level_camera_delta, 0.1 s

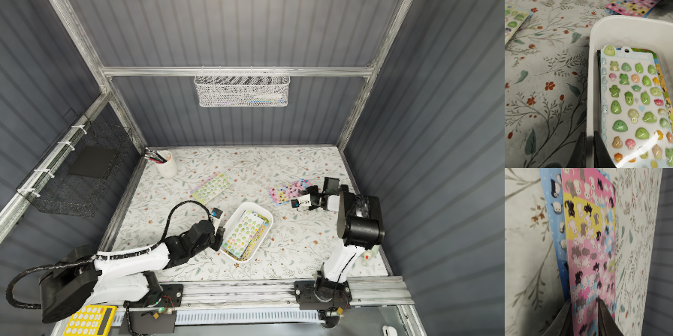R 232 851 533, -47 65 60, -16 -73 66, 25. L -124 811 340, 44 65 62, 86 -10 -51, 6. Camera 876, 0 77 64, 100 0 0

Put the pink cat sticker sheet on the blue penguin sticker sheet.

R503489479503496500501 L500500500500500500494
